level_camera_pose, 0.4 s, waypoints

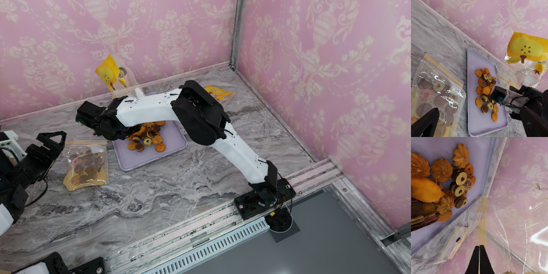R -264 570 569, 2 50 87, -40 -79 47, 3. L -441 521 386, 4 35 93, 65 -72 25, 95. Camera 712, 0 78 63, 100 1 0
R434642392502550587460421547003 L390630346504535593565428525095

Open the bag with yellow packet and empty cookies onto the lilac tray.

R436642393502556583474420555000 L392631349506536593562426525090
